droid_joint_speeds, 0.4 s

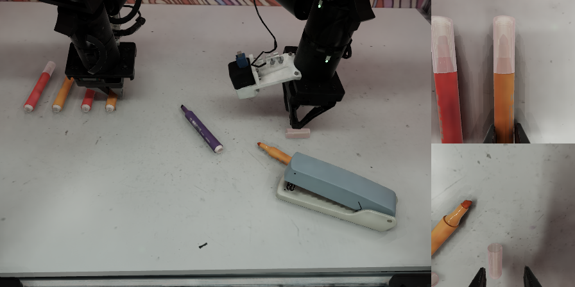R joints 30 101 65 -48 -1 -63, 282 -136 42, 7 7 -99, 100 4 7, 35. L joints -23 109 65 -28 -8 -22, 375 165 15, 33 1 -94, 1 -100 0, 14. Camera -142 9 411, 70 -4 -71, -2 -100 3

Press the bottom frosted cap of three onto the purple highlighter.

[0.00, -0.01, -0.01, 0.01, 0.00, 0.00, 0.60, 0.00, 0.00, -0.01, 0.03, 0.00, -0.01, 1.00]
